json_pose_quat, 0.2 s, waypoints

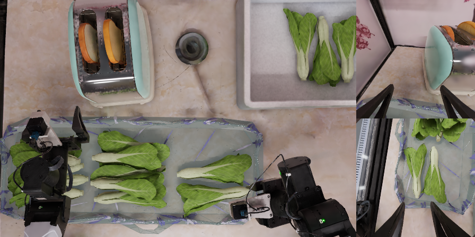R 203 -149 124, -7 47 -88, 99 12 -2, 51. L 410 328 145, 93 9 -36, 10 -99 2, 94. Camera 366 10 953, 4 3 -100, 0 -100 -3
{"right": {"position": [0.203, -0.149, 0.124], "rotation": [0.189, -0.644, -0.724, -0.157], "gripper": 0.051}, "left": {"position": [0.410, 0.328, 0.145], "rotation": [0.021, -0.825, -0.047, -0.564], "gripper": 0.094}}

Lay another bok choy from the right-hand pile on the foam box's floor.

{"right": {"position": [0.197, -0.149, 0.123], "rotation": [0.194, -0.642, -0.724, -0.162], "gripper": 0.052}}
